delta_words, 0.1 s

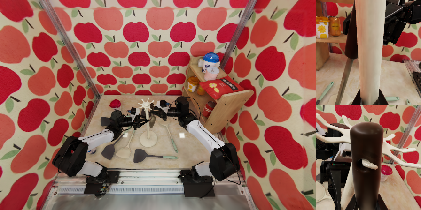R -28 570 432, -98 10 17, 14 -23 96, 21. L -66 640 411, 99 0 16, 16 -6 -99, 18. Camera 903, 0 77 64, 100 0 0

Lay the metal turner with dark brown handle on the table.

R right 7 down 2 near 6 tipnear 2 tipright 4 close 3 L right 2 down 1 near 3 cw 1 close 5
